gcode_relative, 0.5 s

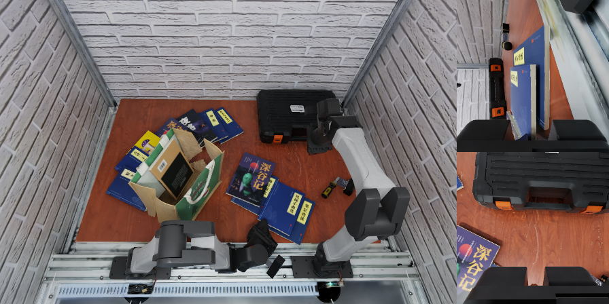R 359 -288 168, 43 1 -90, 4 -100 0, 0. L 152 -118 21, 64 -67 -36, -32 19 -93, 10. Camera -118 25 928, 54 -1 -84, -1 -100 1

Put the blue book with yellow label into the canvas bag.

T2 G91 G1 X-0.2 Y-5.2 Z69.3 A-2.6 B-0.1 C-0.2 S0.0
